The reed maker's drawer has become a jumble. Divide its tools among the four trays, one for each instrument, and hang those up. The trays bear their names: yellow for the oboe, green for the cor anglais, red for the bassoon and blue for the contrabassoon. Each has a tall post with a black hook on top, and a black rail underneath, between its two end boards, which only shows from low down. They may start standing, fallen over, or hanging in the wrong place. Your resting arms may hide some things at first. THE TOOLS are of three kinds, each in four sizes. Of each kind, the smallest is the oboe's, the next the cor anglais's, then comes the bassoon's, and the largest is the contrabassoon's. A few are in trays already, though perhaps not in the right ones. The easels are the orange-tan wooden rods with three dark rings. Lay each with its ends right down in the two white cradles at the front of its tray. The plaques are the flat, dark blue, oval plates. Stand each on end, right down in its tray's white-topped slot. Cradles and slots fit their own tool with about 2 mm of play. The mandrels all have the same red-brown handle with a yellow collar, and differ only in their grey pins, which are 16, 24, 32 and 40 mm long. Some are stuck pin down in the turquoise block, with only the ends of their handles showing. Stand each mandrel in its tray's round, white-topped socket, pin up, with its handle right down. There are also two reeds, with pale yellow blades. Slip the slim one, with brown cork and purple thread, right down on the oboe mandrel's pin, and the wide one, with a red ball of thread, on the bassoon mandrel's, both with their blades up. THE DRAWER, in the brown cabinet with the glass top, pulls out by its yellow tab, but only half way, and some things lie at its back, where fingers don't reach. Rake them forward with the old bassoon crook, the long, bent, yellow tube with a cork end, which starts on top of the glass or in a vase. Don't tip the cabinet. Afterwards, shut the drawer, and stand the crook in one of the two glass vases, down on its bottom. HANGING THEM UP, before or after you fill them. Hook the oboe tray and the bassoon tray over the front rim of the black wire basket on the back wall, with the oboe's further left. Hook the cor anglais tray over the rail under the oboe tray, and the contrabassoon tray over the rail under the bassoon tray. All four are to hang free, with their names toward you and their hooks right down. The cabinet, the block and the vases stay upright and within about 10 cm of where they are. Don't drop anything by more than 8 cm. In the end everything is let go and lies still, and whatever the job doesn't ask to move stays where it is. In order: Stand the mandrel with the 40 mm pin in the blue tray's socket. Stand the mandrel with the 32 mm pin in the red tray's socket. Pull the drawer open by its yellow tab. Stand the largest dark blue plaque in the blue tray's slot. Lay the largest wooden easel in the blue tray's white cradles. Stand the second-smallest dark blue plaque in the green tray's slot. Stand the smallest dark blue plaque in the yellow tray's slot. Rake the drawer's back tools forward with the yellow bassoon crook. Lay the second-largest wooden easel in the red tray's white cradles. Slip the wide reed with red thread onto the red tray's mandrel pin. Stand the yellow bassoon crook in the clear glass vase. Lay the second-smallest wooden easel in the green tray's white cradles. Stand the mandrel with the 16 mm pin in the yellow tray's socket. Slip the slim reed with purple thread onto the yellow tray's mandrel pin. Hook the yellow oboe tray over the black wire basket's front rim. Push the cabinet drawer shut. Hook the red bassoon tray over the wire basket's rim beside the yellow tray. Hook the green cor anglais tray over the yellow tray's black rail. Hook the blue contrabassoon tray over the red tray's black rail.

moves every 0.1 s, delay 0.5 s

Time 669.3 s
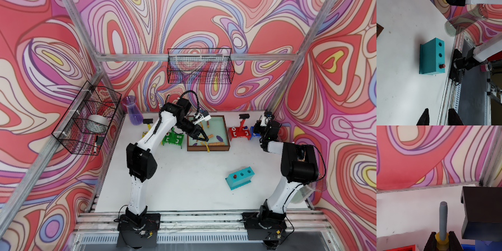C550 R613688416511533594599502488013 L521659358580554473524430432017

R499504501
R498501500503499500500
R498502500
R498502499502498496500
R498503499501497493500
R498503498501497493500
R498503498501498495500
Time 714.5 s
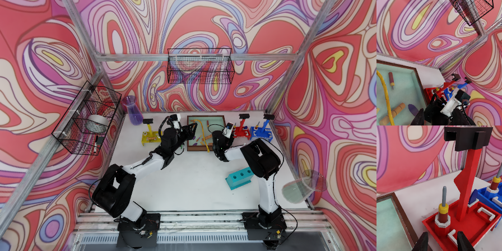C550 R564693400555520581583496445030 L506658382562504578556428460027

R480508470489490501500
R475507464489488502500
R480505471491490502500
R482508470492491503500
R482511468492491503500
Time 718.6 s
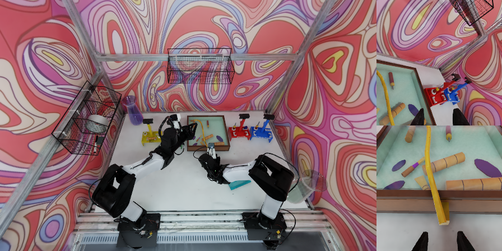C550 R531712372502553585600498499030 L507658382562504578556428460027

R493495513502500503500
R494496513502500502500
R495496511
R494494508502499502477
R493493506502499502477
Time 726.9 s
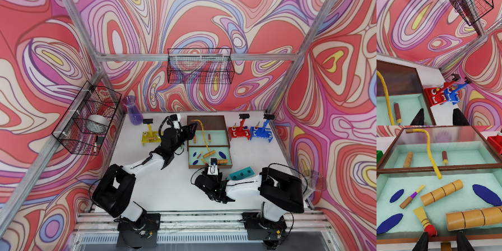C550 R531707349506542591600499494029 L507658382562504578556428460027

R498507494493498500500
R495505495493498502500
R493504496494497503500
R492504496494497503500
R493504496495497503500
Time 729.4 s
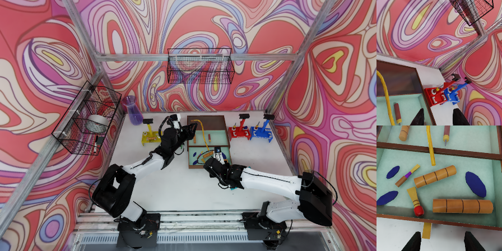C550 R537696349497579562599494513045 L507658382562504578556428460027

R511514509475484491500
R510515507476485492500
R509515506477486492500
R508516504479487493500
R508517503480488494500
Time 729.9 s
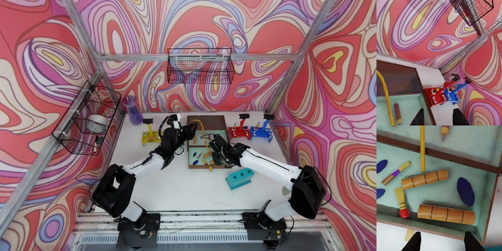C550 R541695357499592540596490526045 L507658382562504578556428460027

R509518502481489494500
R509518503481490495500
R508518502482491495500
R508519502482491495500
R508519500483491496500
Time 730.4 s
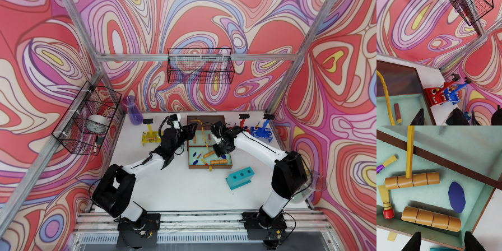C550 R545697364503598519591490539045 L507658382562504578556428460027

R507519499484492496500
R507518497485493497500
R505515494488495498500
R504515494489495498500
R504515495489496498500
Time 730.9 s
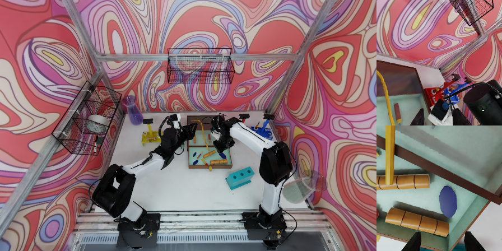C550 R548701369508600502587492548045 L507658382562504578556428460027

R503516498489496498500
R505518498488496498500
R505516496489496498500
R504513494490497499500
R502511493492498499500
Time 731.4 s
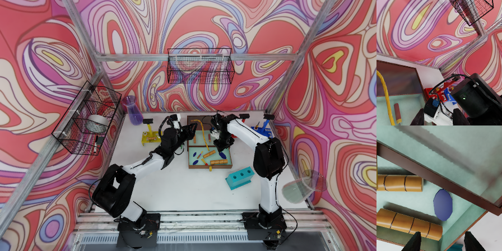C550 R549704371510599495585494552045 L507658382562504578556428460027

R501510492493498500500
R501511493493498500500
R501511493493498500500
R501511493493499499500
R501510494494499499500
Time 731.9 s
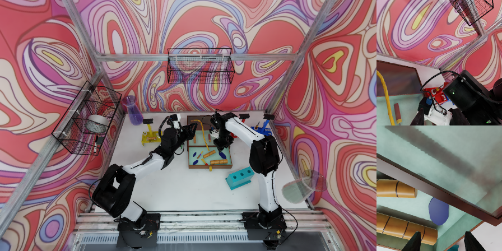C550 R550706372512599490584495554045 L507658382562504578556428460027

R501505496497499500500
hold
hold
hold
hold
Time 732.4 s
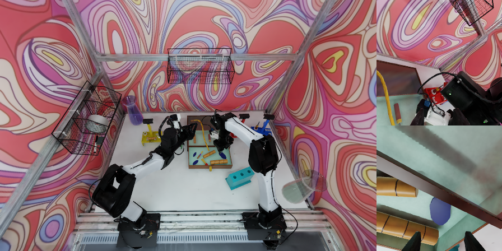C550 R550708370513598486583497555045 L507658382562504578556428460027

R501507499
R501513498
R501516499501499500500
R499514503
R498510505503499501500
R498507506503499501500
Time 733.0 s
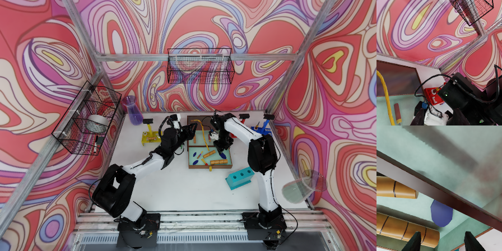C550 R551710369513598483583499556045 L507658382562504578556428460027

R498507504503499501500
R499509503
R500510502
R499509503
R499506504
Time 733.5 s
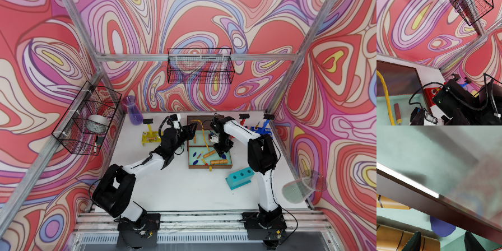C550 R551714368513598483582499557045 L507658382562504579556428460027

R499504504
R499503504
R499503504
R499503504
R499503504
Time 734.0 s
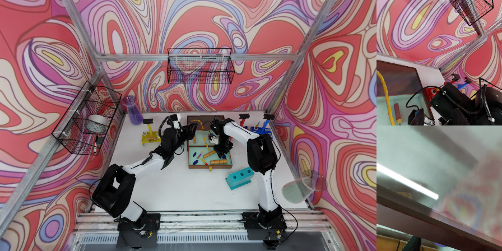C550 R551717368513598483582499557045 L507658382562504579556428460027

R499503504
R499502503
R499502503
R499502503
R499502502
R499502502
R499502502
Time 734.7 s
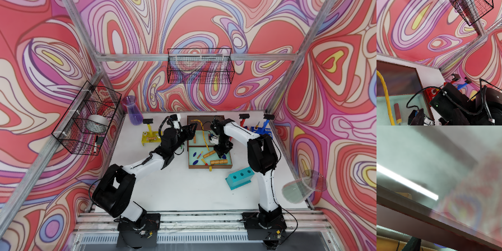C550 R551717368513598483582499557045 L507658382562504579556428460027

R499502502
R499502502
R499502502
R499502502
R499502502500500500478
R499502502500500500478
R500502502500500500488
R500502501500500499495
R500502501500500499495
R500502501500500499495
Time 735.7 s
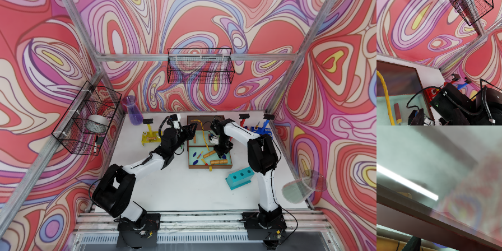C550 R551717368512598484582500557035 L507658382562504579556428460027

R500502501500500499505
hold
hold
R501502501
R501501501
R501502501
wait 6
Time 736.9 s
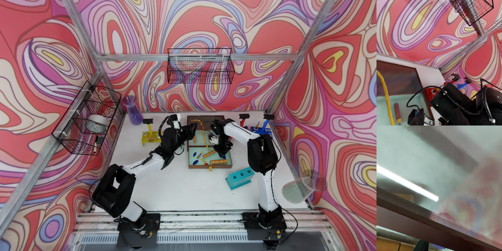C550 R551717368512598484582499557028 L507658382562504579556428460027

hold
R501496500
R501490500
R501474499
R501458498
R512450501507502502500
R525449500512505504500
R536452499517506505500
R539449506522507506500
R539448512527507507500
R535454516529506507500
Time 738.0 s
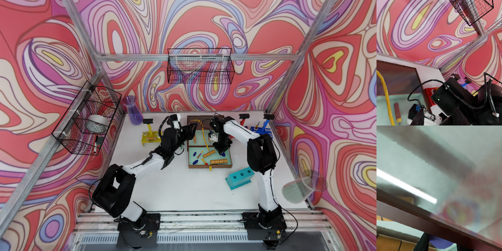C550 R550712373512599489582497557028 L507658382562504579556428460027

R534465514528506507500
R534469515528505507500
R535471517528505507500
R535469519530505507500
R533469520531505507500
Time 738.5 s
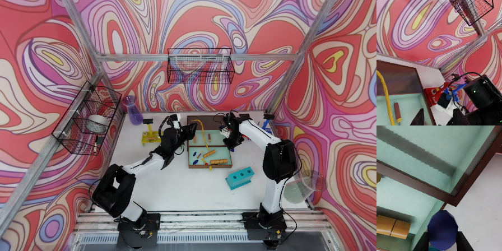C550 R565701374507599510588489546028 L507658382562504579556428460027

R532470520532505508500
R531470521532504508500
R530469522533504508500
R529468524534503508500
R529467524535503508500
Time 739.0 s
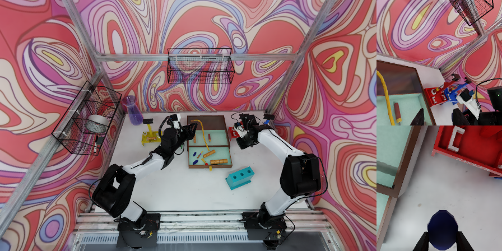C550 R583698378506593536593482531028 L507658382562504579556428460027

R529465525535503507500
R529462526536502506500
R528460527537502506500
R528459527538502505500
R527461528537503505500
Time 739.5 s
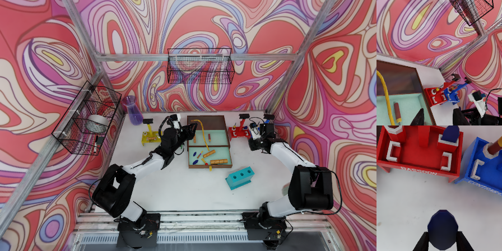C550 R601699382508578562598482511028 L507658382562504579556428460027

R527464527536503505500
R527462527536503505500
R527458526537503505500
R526454526538503504500
R525452524538503504500
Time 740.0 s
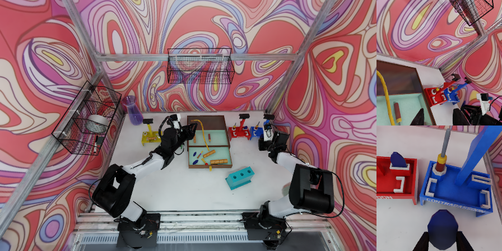C550 R615697388512558581599485496028 L507658382562504579556428460027

R515453517531501502500
R507455520523499500500
R500456524517497498500
R499463526512496498500
R498473521508496499500
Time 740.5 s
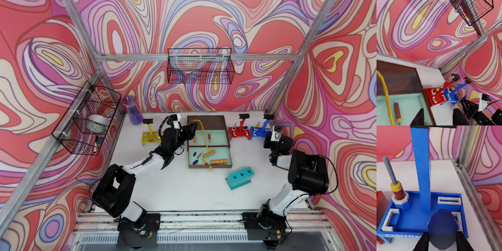C550 R630698396519531593598497481028 L507658382562504579556428460027

R495479516505496499500
R494484513504496500500
R494486512502496500500
R494488511502497500500
R494489511501497500500
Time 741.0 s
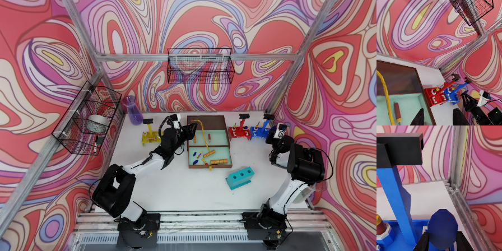C550 R634693403521520596598499479028 L507658382562504579556428460027

R494489511501497500500
R494488509502497500500
R495485506502497500500
R494483505503497499500
R494482505504497499500
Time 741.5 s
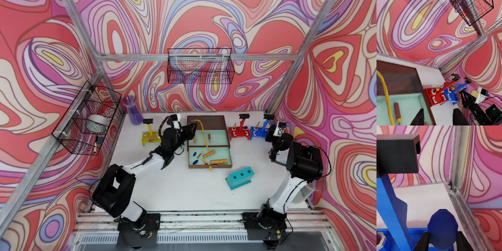C550 R634695407520521596598499480028 L507658382562504579556428460027

R494480505504497499500
R495480505504497499500
R495481504504498499500
R496484502504498499500
R497486500503498499500
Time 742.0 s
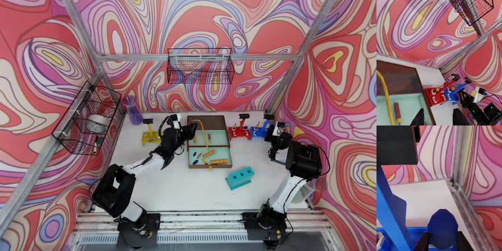C550 R634696408519523595598500480028 L507658382562504579556428460027

R498487500503499499500
R499489500
R500495500
hold
hold
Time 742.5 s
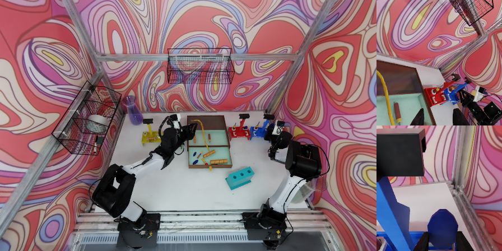C550 R633694409518522596598499481028 L507658382562504579556428460027

hold
R500507500501499500500
R500511499
R500513499502498499500
R501518499
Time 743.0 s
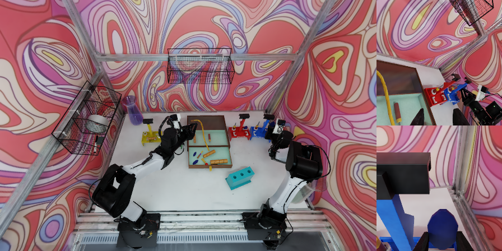C550 R632691409518519597598499482028 L507658382562504579556428460027

R501523498
R501522497
R502520497
R502519496
R502519496497501501500
R502519497497501501500
R502519497497501501500
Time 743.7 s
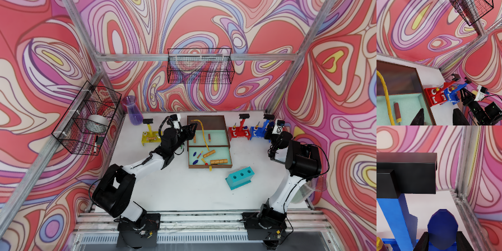C550 R632692410516516597599498484028 L507658382562504579556428460027

R502520498497501501500
R503520498497501501500
R503521498497501501500
R503520498497501501500
R503518498497501501500
R503517498
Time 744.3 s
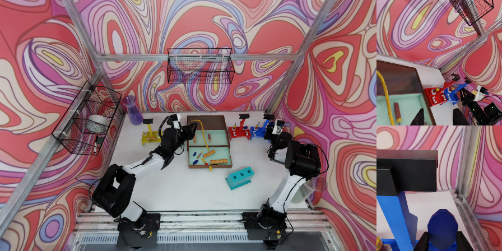C550 R632692410516515598599498485028 L507658382562504579556428460027

R503516498
R503516498
R503516498
R502514498
R501508498
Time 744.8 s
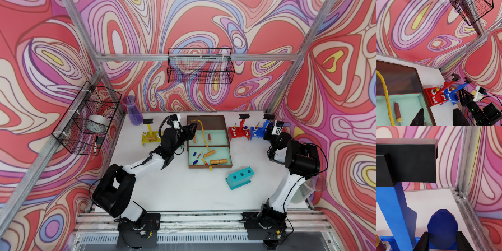C550 R632694410515516597599498485028 L507658382562504579556428460027

R501503498
R501504498
R500503499
R500503499
R500503499
R500502499
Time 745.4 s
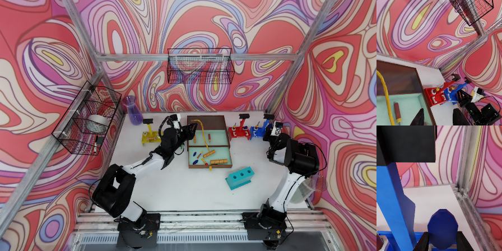C550 R632697410515517597599499485028 L507658382562504579556428460027

hold
hold
hold
R500495500
R500490500
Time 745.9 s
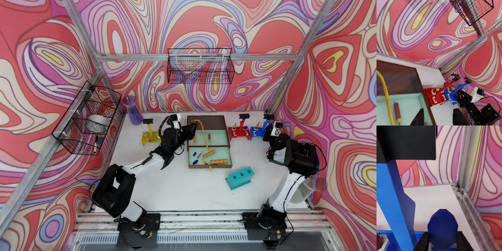C550 R631697410515518597599499485028 L507658382562504579556428460027

R500489500
R500486500
R500485500
R500486500
R501487499504500499500
R503488497506501499500
R503489496506501499500
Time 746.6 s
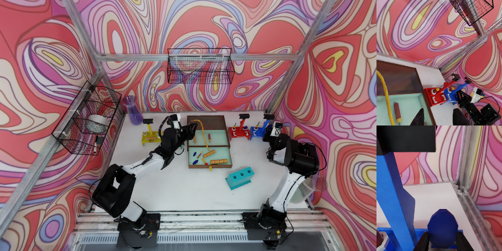C550 R631698409515519597599499485028 L507658382562504579556428460027

R503489497506501499500
R503490499505501500500
R504491500504501500500
R503493500
R503495500
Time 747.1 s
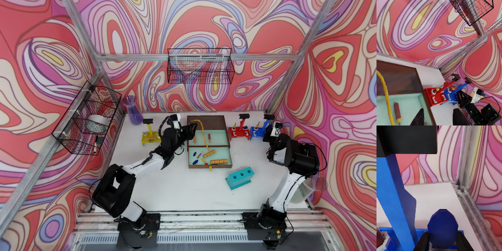C550 R631698409515518597599499484028 L507658382562504579556428460027

R502496500
R501497500
hold
hold
hold
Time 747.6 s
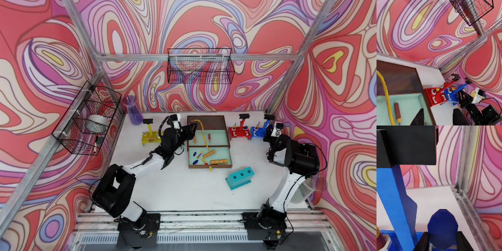C550 R632696408516515598599499484028 L507658382562504579556428460027

hold
R500500498500502500500
R500500496501504500500
R500500496501504500500
R501498498501503499500
R501497500
R500497500
R500498500
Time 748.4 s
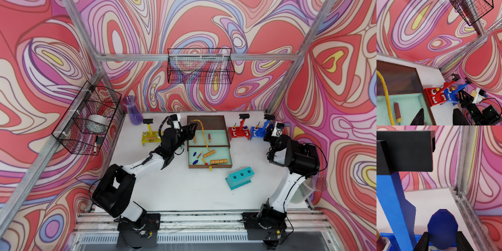C550 R632695408517514598598500483028 L507658382562504579556428460027

R499498500
hold
R499498500
R498499501
R498498501
